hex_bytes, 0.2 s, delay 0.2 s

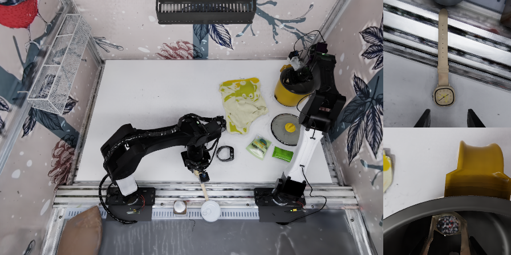R 476 844 691, -13 91 39, 96 2 27, 42. L 15 858 252, 8 94 -33, -96 -2 -30, 37. Camera 931, -1 89 46, 100 1 0

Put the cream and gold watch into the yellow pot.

8007F98038088057F79D58008008008008008009C6
